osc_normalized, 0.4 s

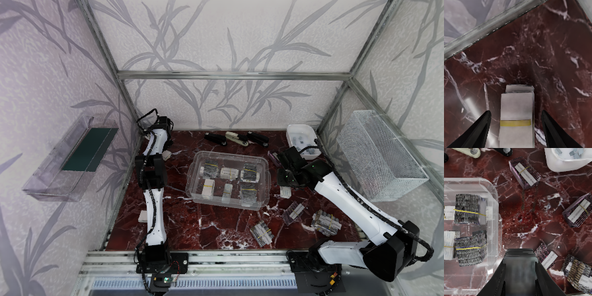R 278 -200 187, 46 -7 -88, -14 -99 0, 31. L 547 413 46, 23 38 -90, 86 -52 0, 69. Camera -120 76 883, 63 -1 -77, -1 -100 1

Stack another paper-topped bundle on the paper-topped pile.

[0.000, 0.000, 0.000, 0.000, 0.000, 0.000, 0.53, -0.020, 0.002, -0.072, -0.006, 0.013, 0.007, -0.51]
